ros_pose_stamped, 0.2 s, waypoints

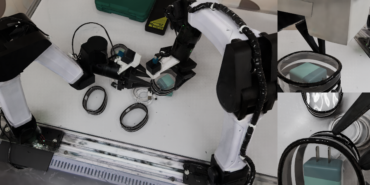R 255 -99 106, -41 18 -90, 64 75 -14, 76. L 234 -39 113, -3 -99 -12, -100 3 0, 27. Camera -85 -81 698, 42 10 -90, 22 -98 0
right_pose: {position: {x: 0.2553, y: -0.0994, z: 0.1060}, orientation: {x: -0.351, y: -0.908, z: -0.010, w: 0.227}}
right_gripper: {position: 0.0765}
left_pose: {position: {x: 0.2339, y: -0.0394, z: 0.1133}, orientation: {x: 0.519, y: -0.539, z: 0.462, w: 0.476}}
left_gripper: {position: 0.0275}

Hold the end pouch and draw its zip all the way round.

right_pose: {position: {x: 0.2551, y: -0.0996, z: 0.1061}, orientation: {x: -0.351, y: -0.908, z: -0.010, w: 0.227}}
right_gripper: {position: 0.0660}
left_pose: {position: {x: 0.2341, y: -0.0387, z: 0.1095}, orientation: {x: 0.527, y: -0.538, z: 0.454, w: 0.476}}
left_gripper: {position: 0.0280}
